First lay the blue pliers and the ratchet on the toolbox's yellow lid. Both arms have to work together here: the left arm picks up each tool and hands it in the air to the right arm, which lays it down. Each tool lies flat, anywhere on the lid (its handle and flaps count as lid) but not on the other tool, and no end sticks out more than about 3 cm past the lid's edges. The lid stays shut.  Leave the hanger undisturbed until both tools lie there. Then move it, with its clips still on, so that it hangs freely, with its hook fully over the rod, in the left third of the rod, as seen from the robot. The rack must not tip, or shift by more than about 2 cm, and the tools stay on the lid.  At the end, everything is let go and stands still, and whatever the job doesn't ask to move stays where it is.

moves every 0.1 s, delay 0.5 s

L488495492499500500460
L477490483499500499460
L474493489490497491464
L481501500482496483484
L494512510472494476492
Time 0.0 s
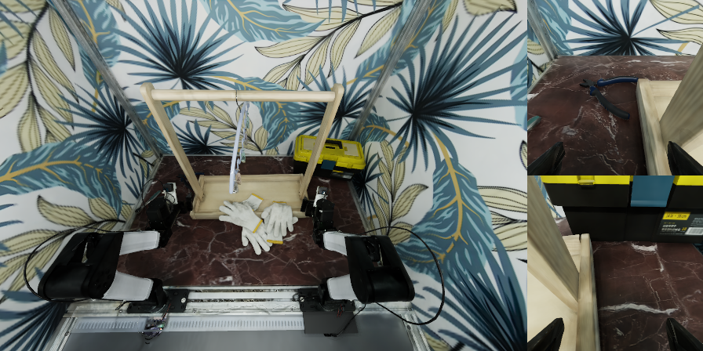C551 R565679359515543589599498485091 L406675361495534594600501505091

L498518510466491471500
L500524498461487469500
L501528487458484468500
L502522475457481469500
L503514468456479471500
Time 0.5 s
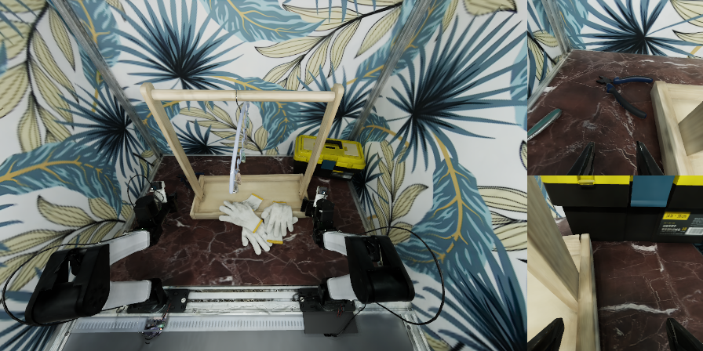C551 R565679359515543589599498485091 L397671360493541591599493511037

L504503466456476473500
L504495466455474475500
L502493481458475478500
L500494493460477481500
L498507514469483487500
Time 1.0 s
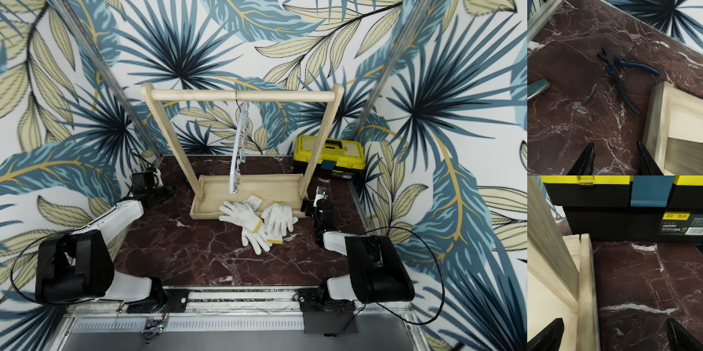C551 R565679359515543589599498485091 L396671366499573568589469534037

L496518529477489491500
L498531537483493494500
L500536544488496496500
L505540537490498497500
L510541530492499497500
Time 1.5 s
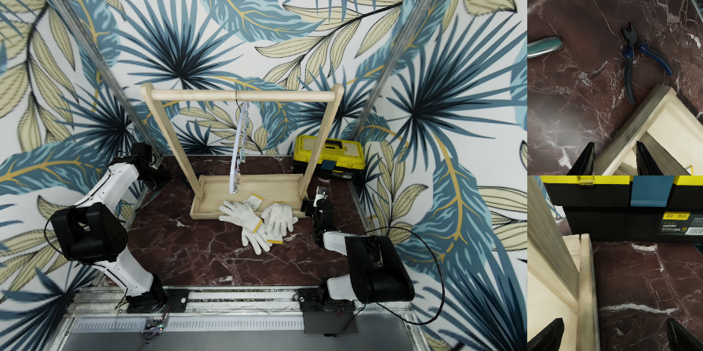C551 R565679359515543589599498485091 L395664370506593535567470568037

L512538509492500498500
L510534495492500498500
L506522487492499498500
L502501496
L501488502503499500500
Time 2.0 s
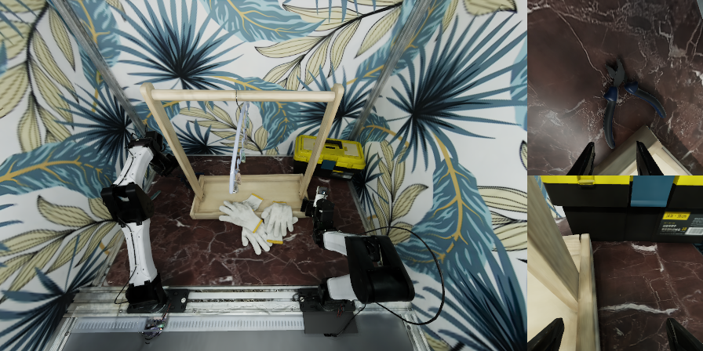C551 R565679359515543589599498485091 L391676394508596527560474576037

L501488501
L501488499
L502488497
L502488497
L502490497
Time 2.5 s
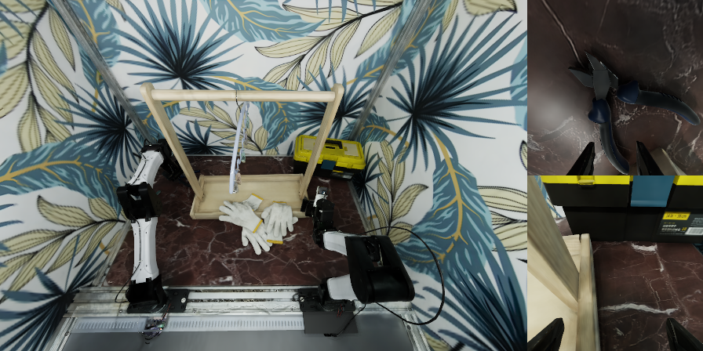C551 R565679359515543589599498485091 L394689394510598517560480578037

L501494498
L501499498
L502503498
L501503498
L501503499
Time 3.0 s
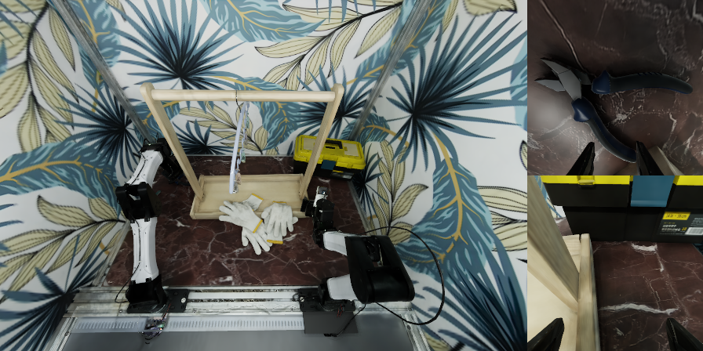C551 R565679359515543589599498485091 L394687394510598519559479578037

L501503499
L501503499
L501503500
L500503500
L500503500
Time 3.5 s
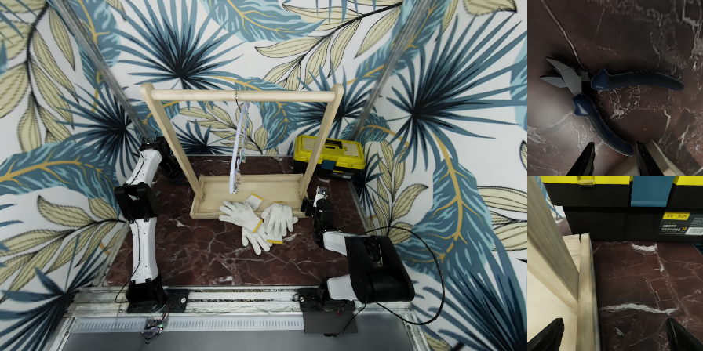C551 R565679359515543589599498485091 L394685394510597520559478578037

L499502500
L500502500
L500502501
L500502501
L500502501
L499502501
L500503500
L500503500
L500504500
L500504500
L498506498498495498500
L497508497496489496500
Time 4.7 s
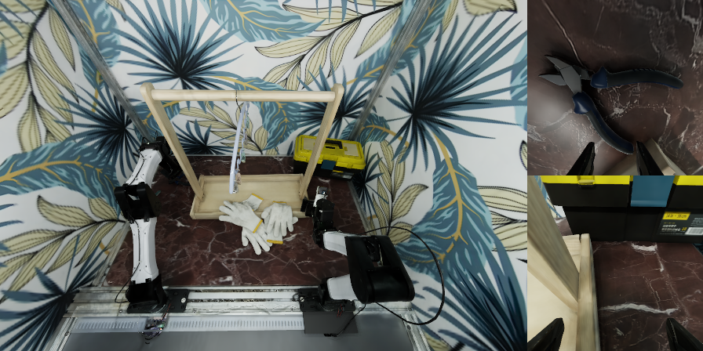C551 R565679359515543589599498485091 L394685394510597520559478578037

L496509496495485495500
L495509495495482494500
L494507493494481494500
L492506493494480493500
L491508492494479493500
L491508492494479493500
L493509493495484495500
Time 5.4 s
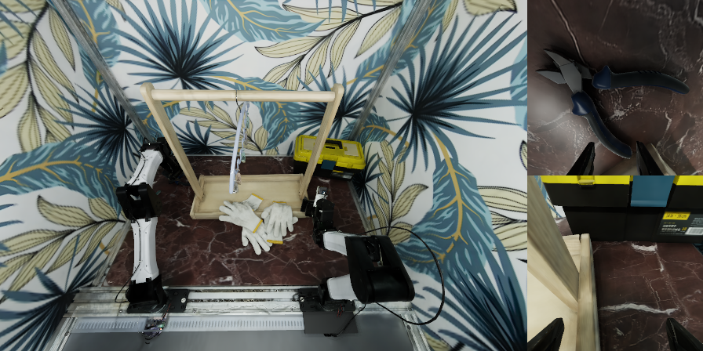C551 R565679359515543589599498485091 L395687394511598519554478582037

L495509495497490497500
L496510496497495498500
L496508498499497499500
L496506500
L495507500
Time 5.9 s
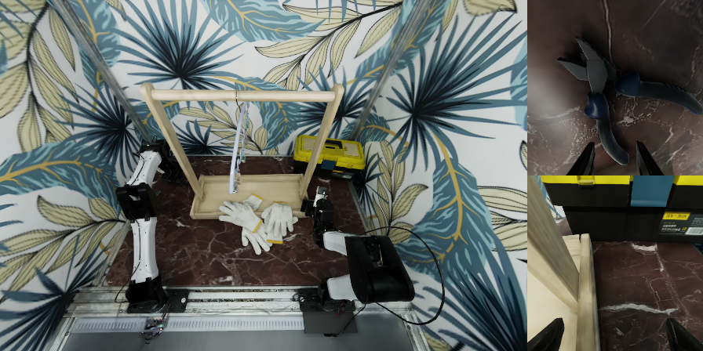C551 R565679359515543589599498485091 L393690393514598516531481593037

L495505500
L495501502
L495501501
L495501500
L495503501
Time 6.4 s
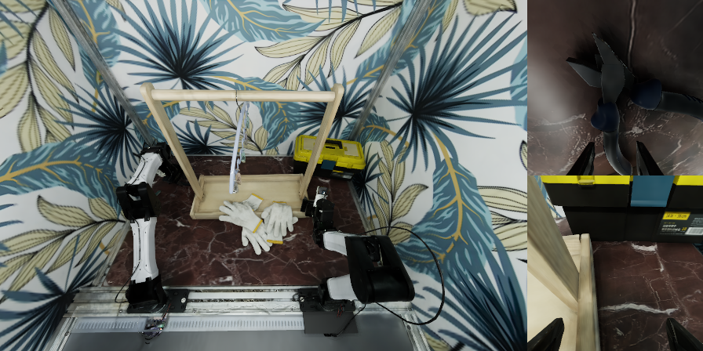C551 R565679359515543589599498485091 L393694391516598512525484595037

L500500500500500500500
hold
hold
hold
L498501500500500500483
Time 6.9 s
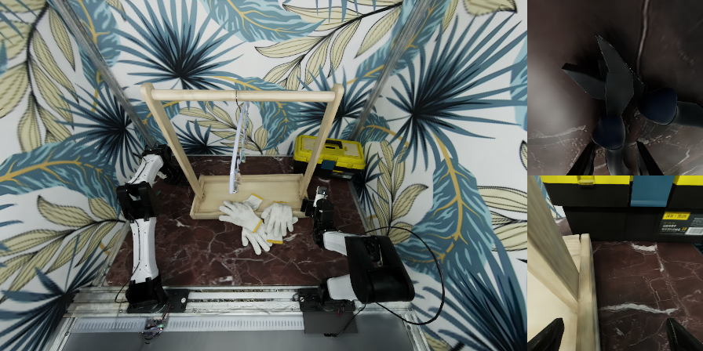C551 R565679359515543589599498485091 L393697391516598513525484595037

L499502500500500500483
L499502500500500500472
L500501500500500500480
L500501500500500500486
L500501501501500500486
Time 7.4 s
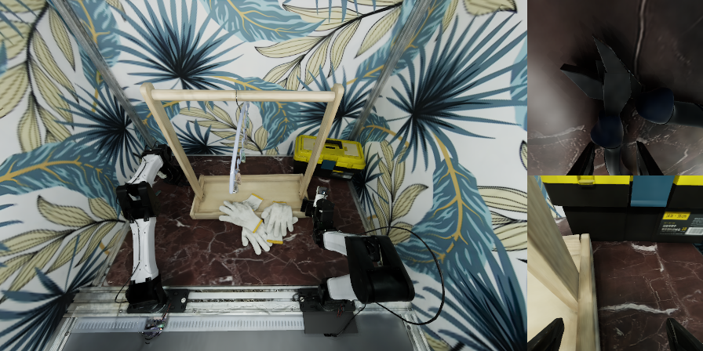C551 R565679359515543589599498485091 L393697391516598513525483595037

L499501501501500500486
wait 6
L496487495
L492472491
L486450481499500499490
L479428472498500497490
L474414457499501496490
L475415444499502495490
R500488489500500500460 L486435421495504495490
R499475478500500500460 L495439418498506496490
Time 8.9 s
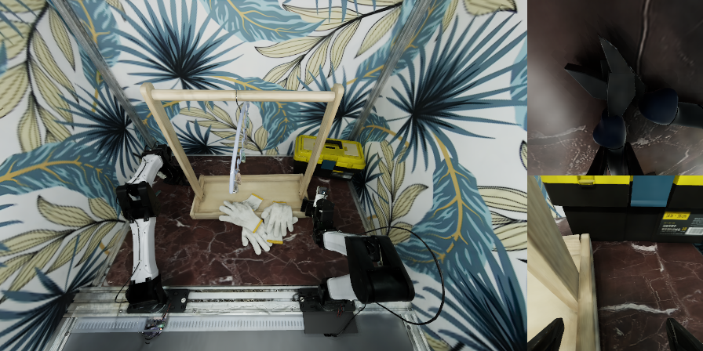C551 R565679359515543589599498485091 L393696390516598512525484596015

R496462457500499500474 L504447418503507498490
R493459442499497500494 L507453425509508500490
R469477441493485499500 L518468428510508500490
R447498448487474497500 L526479433510508500490
R426517462482464495500 L542490444509508500490
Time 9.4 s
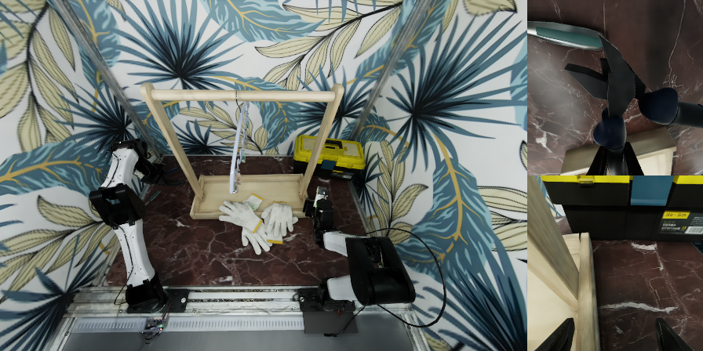C551 R565677357515543589599498485062 L383675372521598505523490597015

R417518472483459494500 L553496453509508500490
R415505476489457495500 L566498467509508500490
R414492477494456497500 L574498477509507499490
R415486470497456498500 L577494486509504498490
R416483464499455499500 L578492490508501497490
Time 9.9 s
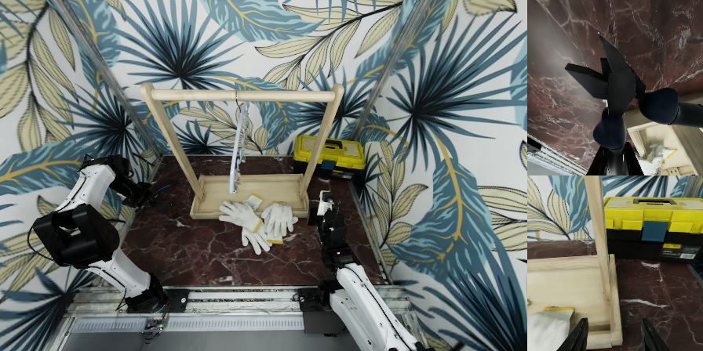C551 R554657340499535594600500502046 L389665337524597503529490595015

R420481456500455501500 L577490487507499497490
R424482450500455501500 L575489482507498496490
R430482443500456502500 L569489474506497496490
R435481439500457502500 L564488469505496495490
R448482443500463502500 L550488471504494495490
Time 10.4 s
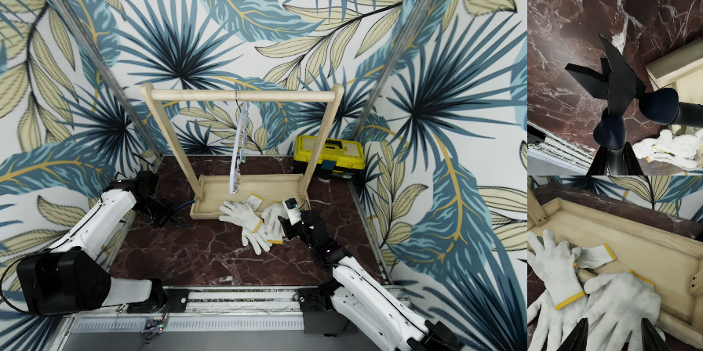C551 R520662329453551572583498556046 L418667322525597503544486588015

R459483449500468503500 L540489474503494494490
R476487468501480503500 L521490488503492496490
R488489483501488502500 L508491498504492497490
R495490494501494502500 L501491505504494498490
R496490497501496502500 L500491505505496498490
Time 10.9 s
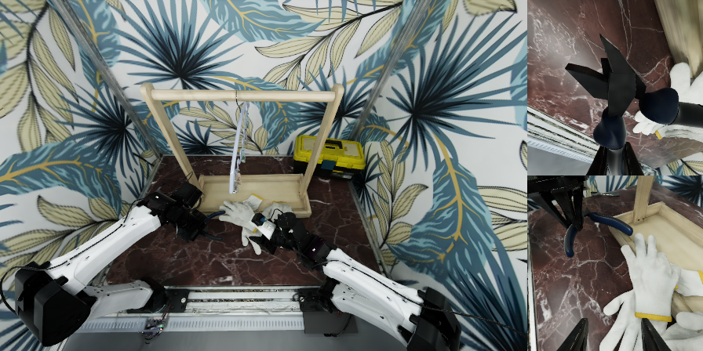C551 R491658308422553533539501592046 L450667309529596502553482583015

R496491498501497502500 L499491504505497498490
R497491499 L500491504505498498490
R497492499 L499492504504499498490
R499495499 L500495502
R500498499 L500497502
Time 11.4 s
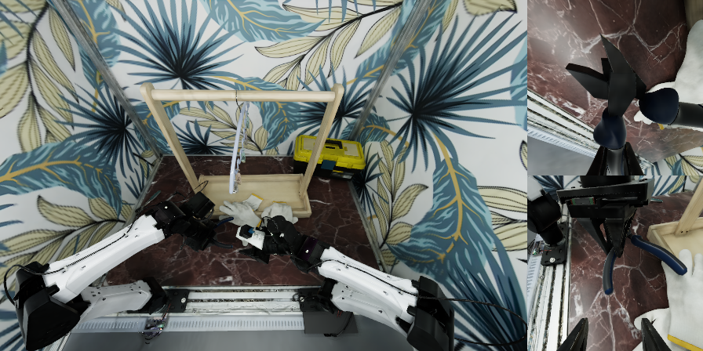C551 R484657299416552516519501598046 L457666303530595502550483585014

L501498501
L501498501
L501498501
L501498501
L501498501
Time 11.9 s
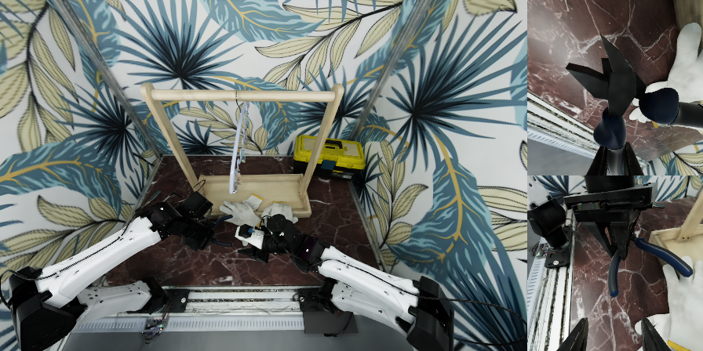C551 R483654298415550514517501599046 L457665304531595506548479585014

hold
hold
hold
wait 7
R488506504
R475511506499501500500
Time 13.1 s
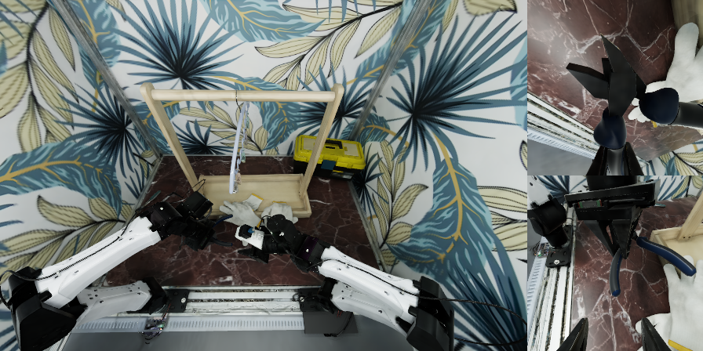C551 R483654298415551514517501599046 L457664304532595506547478585014

R466516508
R464516509
R470508511501504504500
R474503511502504505500
R477501510502503505500
R477502508502503504500
R484502506502502503470
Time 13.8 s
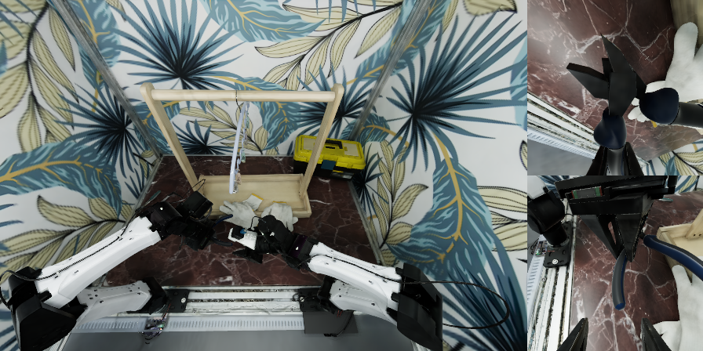C551 R477660298416554511515503599046 L457664304532595506548478585014

R490500505501502502470
R495498505501502502485
R495499504
R496500503
R497501503
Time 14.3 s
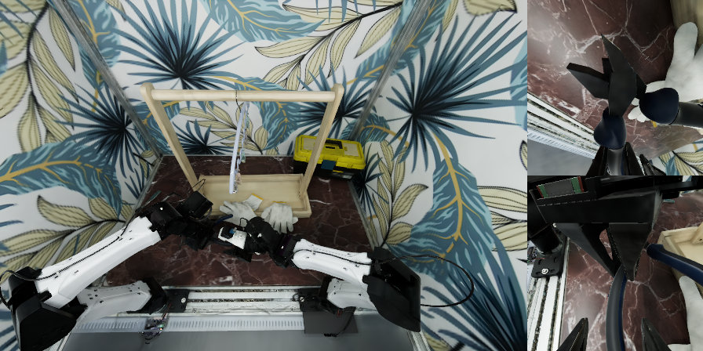C551 R469664300416552513516502599039 L457664304532595506548478585014

R497502502500502501483
R498501501500501500483
R499501501500501500486
R499501500500501500486
R499500500500501500486
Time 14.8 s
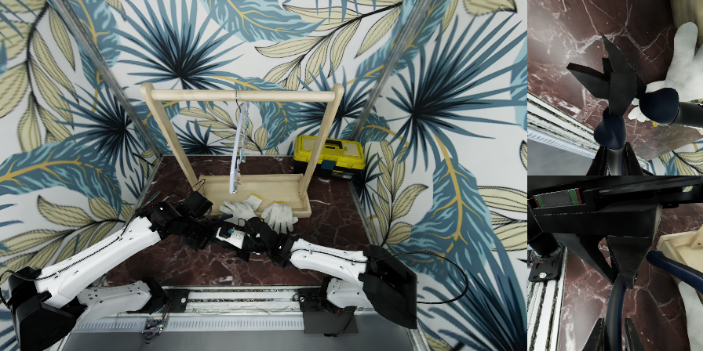C551 R467663301415551514517501599017 L457664304532595506548478585014

hold
hold
hold
hold
hold
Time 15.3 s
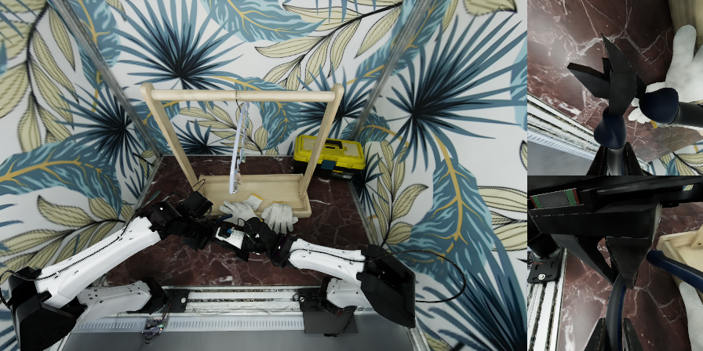C551 R467663301415551514517502598015 L457664305531595507548478585014

hold
L501500500500499499520
R500499501 L501500500500499499520
L501500500500499499517
R500496499 L497503498
R499494499 L491496497498500503500
R499494499 L486487498498500503500
R514488497 L481479499499502504500
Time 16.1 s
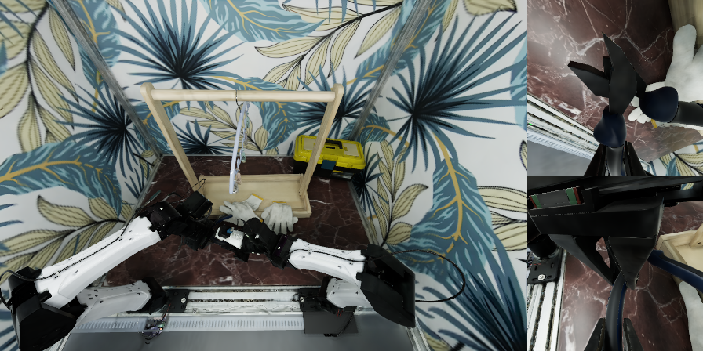C551 R466664301415551515519502598015 L457664305532594508548477585025

R528483495 L477478499499503505500
R549481504500502501490 L469490506502510509512
R564488514500506499490 L462500515505516513512
R570501528498510495490 L450512528508524519507
R570511534496512492490 L442519537510532524500
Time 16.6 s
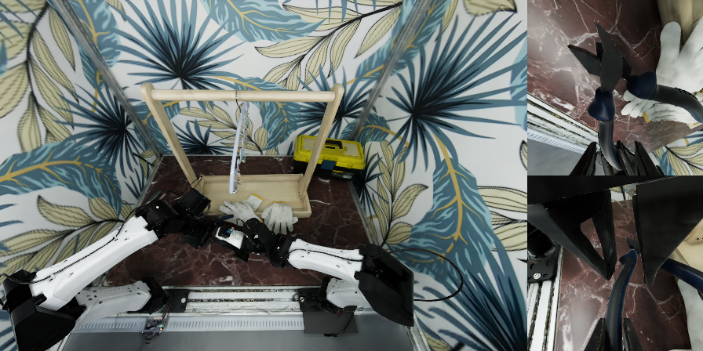C551 R467665301416552516520502598015 L458660307535593510545474585033

R569515534495512492490 L432523540509538528500
R569514531495512493490 L426523538508542530500
R570507523496512496490 L423519535504545530500
R569501518497513499490 L421517533500547530500
R570495510498513501490 L421514532496547528500
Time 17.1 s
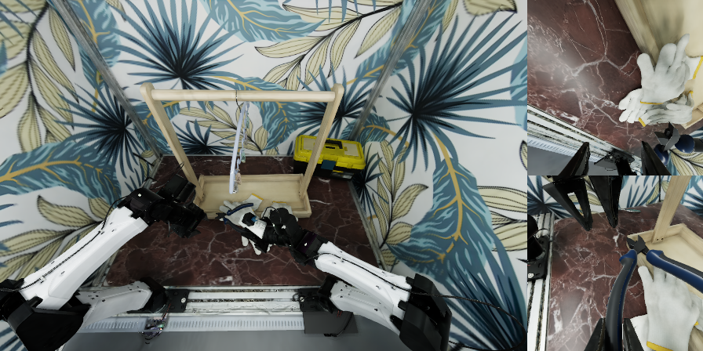C551 R487654311417547529532500595015 L446654315529594515555471578045

R570492505499514502490 L420513531492546527500
R570488498499515503490 L421511532488545524500
R569485493501516504490 L423511533485544523500
R567483490502518504490 L426514535482541520500
R566482488503520505490 L429516535480539517500
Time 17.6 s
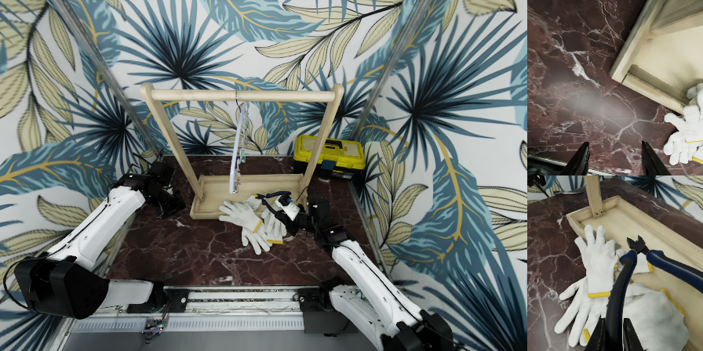C551 R519656329432554550560501580015 L418660332507598516587486546046

R564482492503521505490 L432523534478536514500
R564481497503523504490 L433529530477534512500
R562481509503523504490 L441539524477530510500
R563482520503524504490 L449547521478527508500
R563480536504524503490 L469550510481519505500
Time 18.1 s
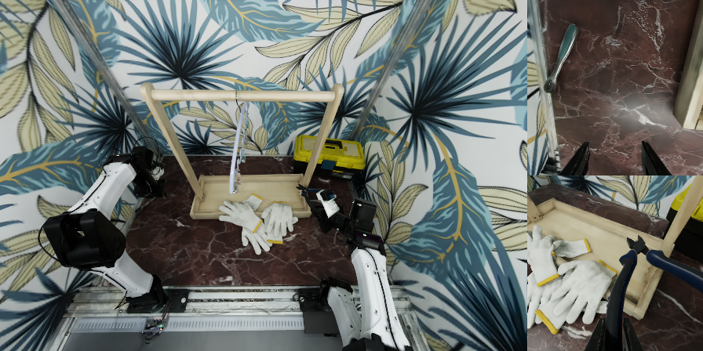C551 R555652332455552573585500553015 L388663351488599510599512503046

R565476546504524502490 L485550501485513503500
R559473560505522501490 L495535493489508502500
R552471569506519500490 L497522493493505502500
R535476577506515500490 L497515494494503502500
R526480580506513500490 L498514493494502501500
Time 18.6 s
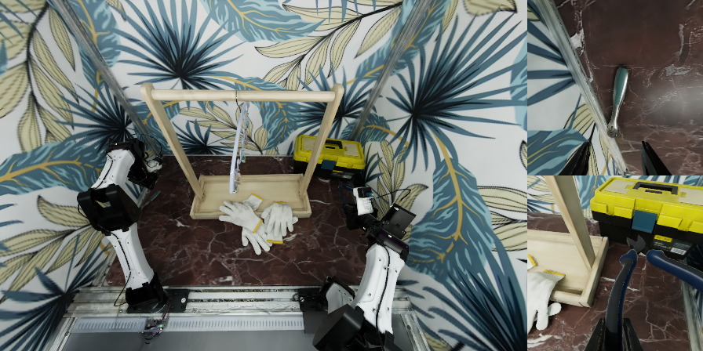C551 R583646335483550585598502518015 L364674370477597501592522468046

R515485582507511500490 L498512493494502501500
R509488583509511499490 L498512493494502501500
R503491580509512498490 L499512493494502501500
R500492579510512497490 L500512494495501500500
R499491568509512496490 L500509495496501500500
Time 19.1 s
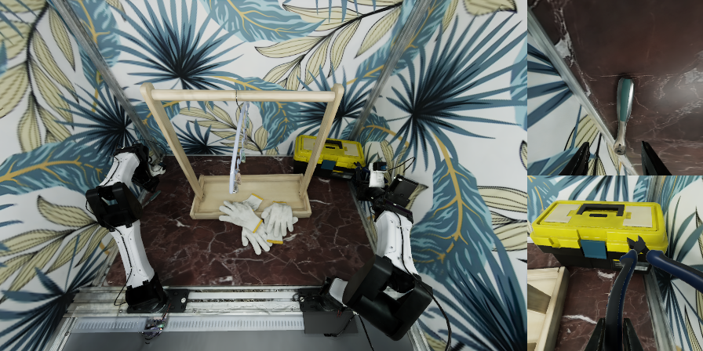C551 R601641360501549587600504497015 L362682371476597497590521461046

R501491557509512495490 L500504497
R505490534507510496490
R510488517506508497490
R511488506505506498490
R511488504505505498490
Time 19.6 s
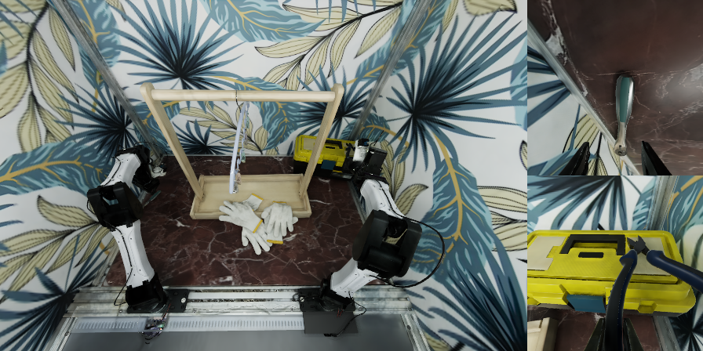C551 R599643393507546589599504490015 L361684369475596493589520458046

R509489504505503498490
R508489504505503498490
R507490503504502499490
R506494502503502499490
R504497501
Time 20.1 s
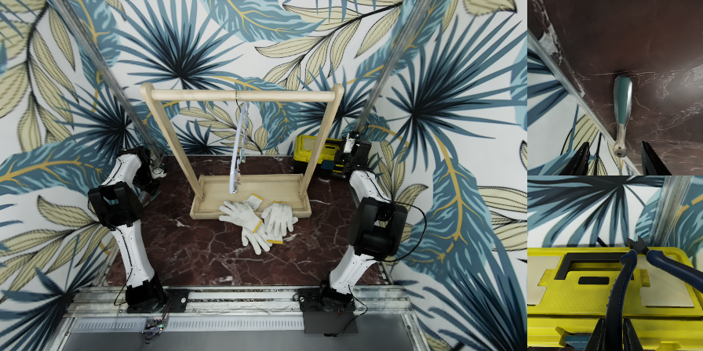C551 R596643403514543589599502484015 L361685369474596492588520458046

R502501501
R500504500
R499504500
R499503500
R499502500
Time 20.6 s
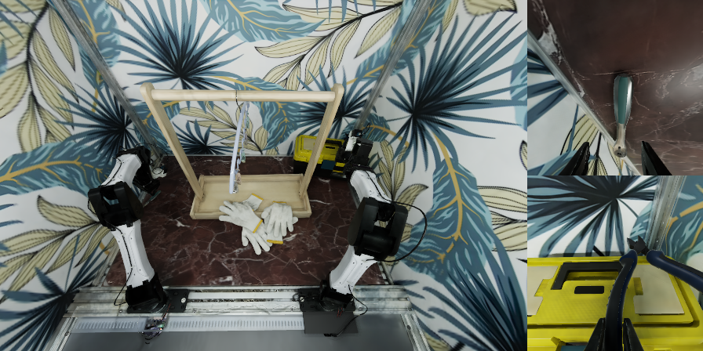C551 R598640404517539591598501481015 L361685369474596492588520458046

R499502500
R499502500
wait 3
R497509504499499500490 L500507503
R495517509 L499515506
R494524513499498500490 L499522507
R493525513 L498527508
R492518510500498500490 L499530506
R493511507 L499529506
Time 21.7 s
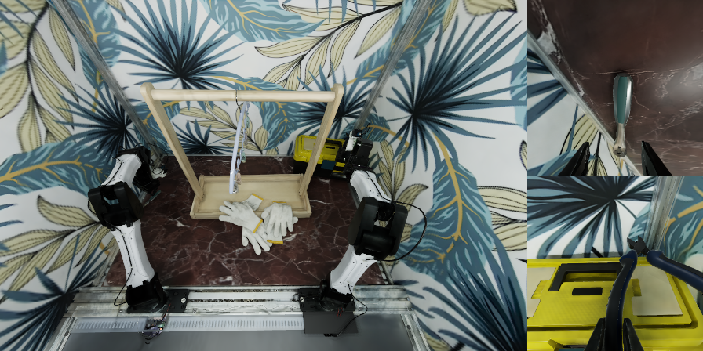C551 R599640405517538591598501481015 L361685369475596492588520458046

R495508504 L498521507
R496510502 L498514508503499501500
R496510500 L498510508503499501478
R495512499 L499509506502499501478
R495511498499499501518 L499508505501499501464
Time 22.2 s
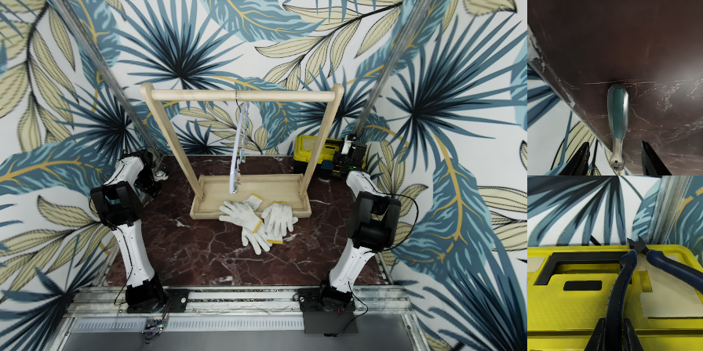C551 R598650408516541590598501482015 L361691368475596490589519457046

R495511498499499501518 L499507505501499501475
R495512497498499501515 L499507504501500501493
R494519495495499502500 L499506503
R494521494494499502500 L499506503
R495517495494499502500 L500506502
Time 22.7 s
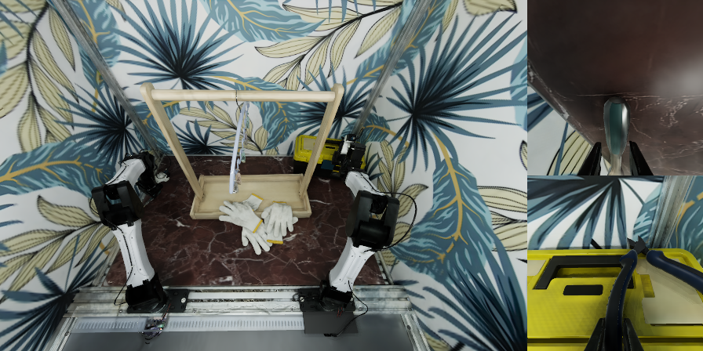C551 R598650410516538591598501482016 L361694369475596492588520458016

R497511497496499501500 L500506502
R499507498497500501500 L500506502
R499505498 L500506502
R500505498 L500506502
R499505498 L500506502
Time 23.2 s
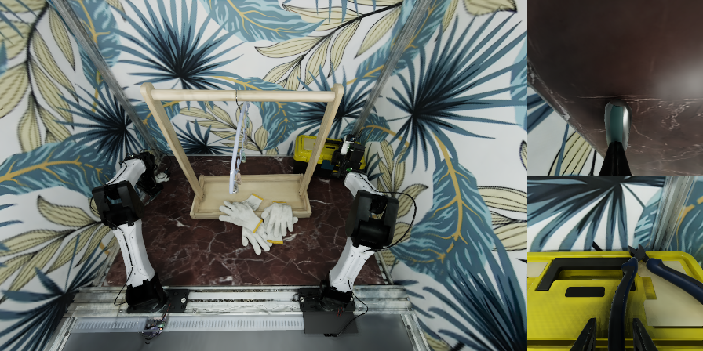C551 R598650410516536592598500483031 L361694369474596492588520457000

R499505498 L500506502
R499505498 L500506502
R499505498 L500506502
R499505498 L500506502
R499505498 L500506502
R499504499 L500506502
R499505498 L500506502
R499504499 L500506502
R499504499 L500506502
R499504499 L500506502
R499504499 L500506502
R499504499 L500506502
R499504499 L500506502
R500503499 L500506502
R500503499 L500506502
R500502499 L500506502
R500502499 L500506502
R500502499 L500506502
R500502500 L500506502
R500502500 L500502502
R500502500 L500499502
R500502500 L499497502501499499540
R500502500 L500495502501499499540
R500502500 L500495502501499499531
R500502500 L500495503501499499507
R500502500 L500496502
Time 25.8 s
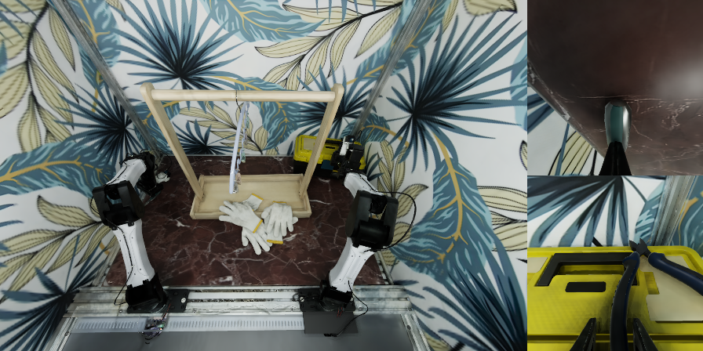C551 R597651409516538591598501482031 L361694369473596491588521457000

L500497501
R500502500 L501497500
R500502500 L501497500
L501497500
hold
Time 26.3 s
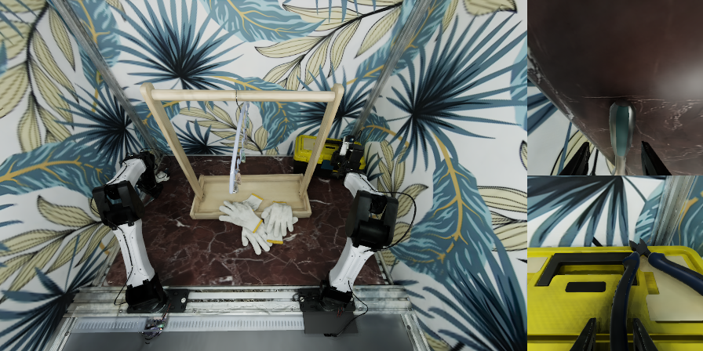C551 R597651409516538591598501482031 L361694370473596492588522458045

hold
hold
hold
hold
hold
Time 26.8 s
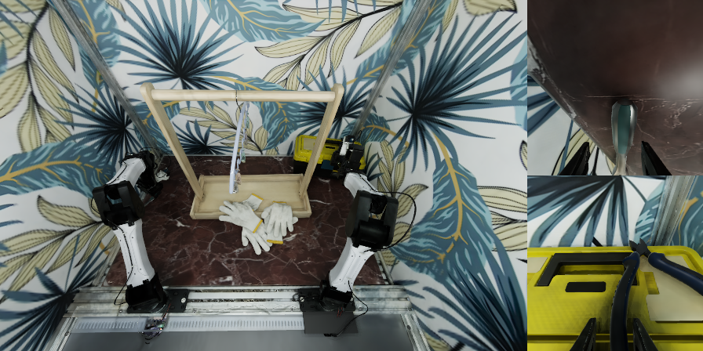C551 R597651409516538591598501482031 L361693370473596492588522458046

L500501500
L500503499500499500500
L500506499
L500509499
L500509499
L501512499
L501513499
L500511499
L500512500
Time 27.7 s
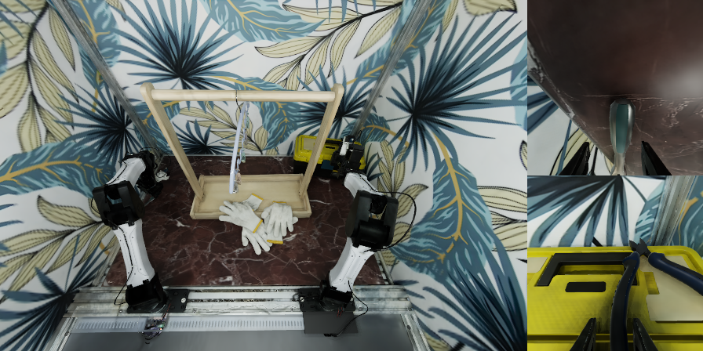C551 R597651409516538591598501482031 L361693370474596492589521459046

L500512500
L500512500
L500512499
L500500500
hold
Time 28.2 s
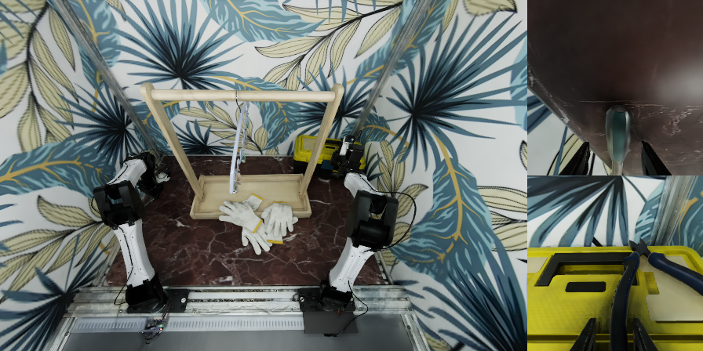C551 R597651409516538591598501482031 L361695370474596492589521459046

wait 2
L500502500500500500478
L500503500500500500478
L500503500500500500465
L500503500500500500476
L500502500500500500481
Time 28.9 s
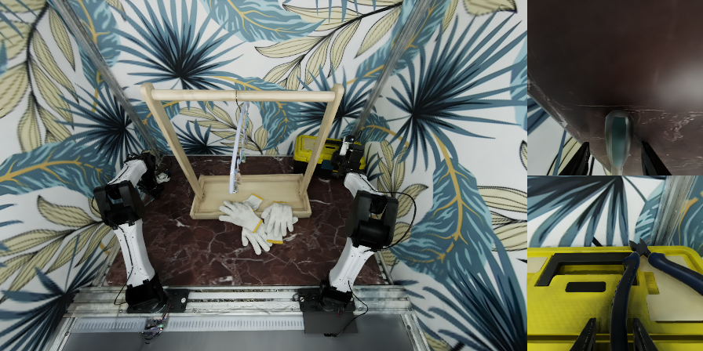C551 R597651409516538591598501482031 L361696370474596492589521459046

L499502500500500500481
L500502500500500500481
L500502500
L500502501
L499502500
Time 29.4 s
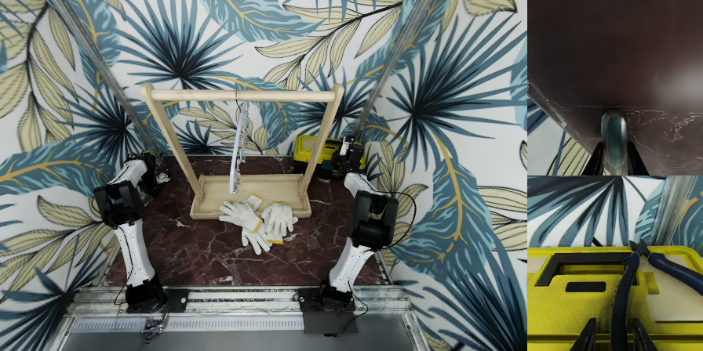C551 R597651409516538591598501482031 L361696370474596492589520459020

L500502500
L500502501
L500502501
L500502500
L500502500
L500502500
L500502499
L500502499
L500502499
L500502499
L500502499
L500502499
R500495500 L501497499
R499488499 L502491498
R499482499 L503484497
R499475500 L503478497
R499476500 L503473496
R500477500503499499500 L503468495
R501477501505500499500 L502468497
R501477502505500499500 L501470499
R502477502506500499500 L500473500
R502477503506500499500 L500474500503500502490
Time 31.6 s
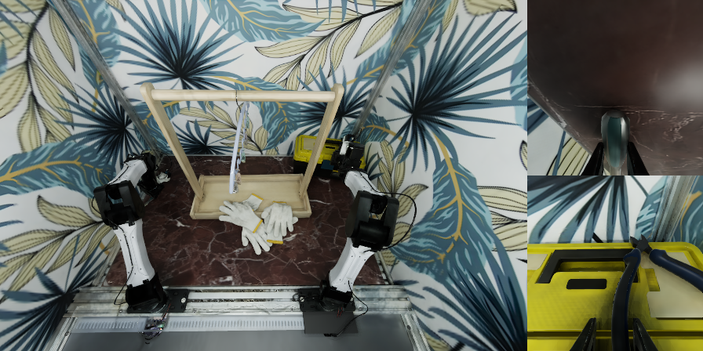C551 R597651409516543589598501482031 L361696370475596491589520459020

R502477503506500499500 L500474500503500502490
R502477503507500498500 L500475501503500502490
R502478504507500498500 L499476502503500502490
R502478504507500498500 L499480503504500502490
R502479504507500498500 L499488501
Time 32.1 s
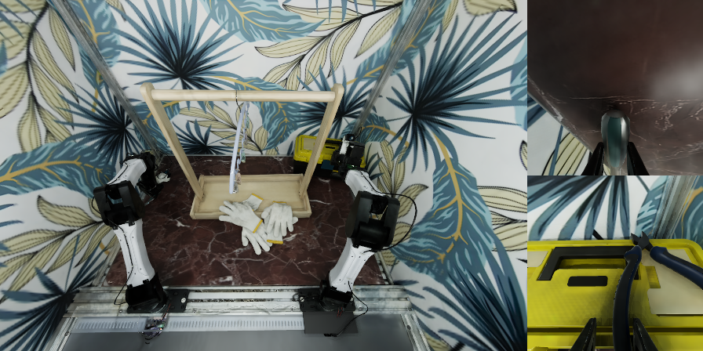C551 R597651408515545588598501482031 L362695369476597489590518459020

R502479504507500498500 L499498499
R502481504507500498500 L499505498
R501485504506500499500 L499508497
R501490504504500499500 L499508497
R501496502 L499507498
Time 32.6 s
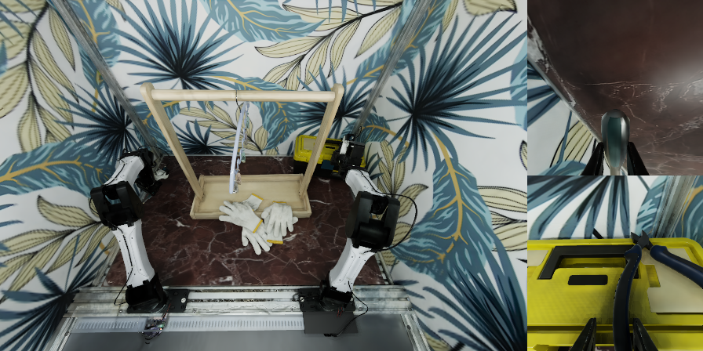C551 R596651408515546588598501482031 L362689369475597492589519460020

R500499501 L499505500
R500502500 L499504501
R500503500 L499504501
R500503500 L499504501
R500503500 L500504501
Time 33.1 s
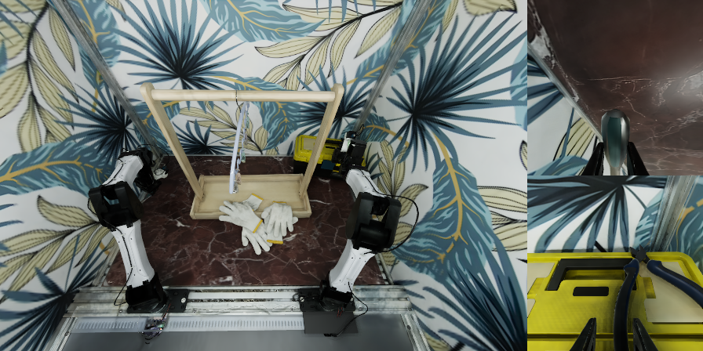C551 R597646409516540590598501483031 L362687369475597493589520460020

R500503500 L500504500
R500503500 L500504500
R500503500 L500504500
R501503500 L500503500
R501503500 L500503500
R500503500 L500503500
